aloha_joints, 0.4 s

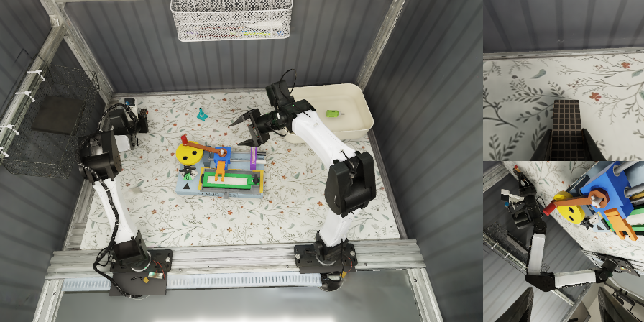R joints 22 99 87 -43 -50 82, 341 -30 236, 5 85 -53, -67 -36 -65, 64. L joints 13 135 80 29 16 7, 602 392 27, 89 -9 -44, -9 -100 2, 25. Camera -182 -48 959, 50 1 -86, -3 -100 -3
[0.228, 2.354, 1.389, 0.501, 0.288, 0.117, 0.27, 0.377, 1.731, 1.523, -0.758, -0.866, 1.433, 0.69]

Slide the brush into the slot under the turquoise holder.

[0.105, 1.998, 1.074, 0.628, 0.347, 0.217, 0.00, 0.372, 1.722, 1.512, -0.742, -0.863, 1.437, 0.69]
